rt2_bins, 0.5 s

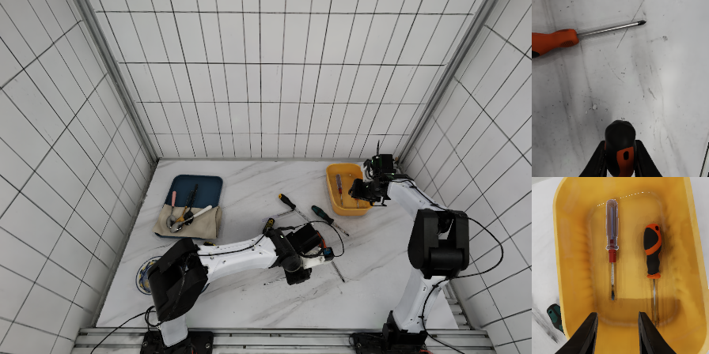R 485 -289 96, 49 18 -85, -9 -96 -25, 37. L 188 -58 80, 7 -35 -93, -98 -20 0, 25. Camera -115 53 891, 65 0 -76, 0 -100 0

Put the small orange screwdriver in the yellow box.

0 87 149 137 169 104 133 149 165 117 138 108 143 171 255
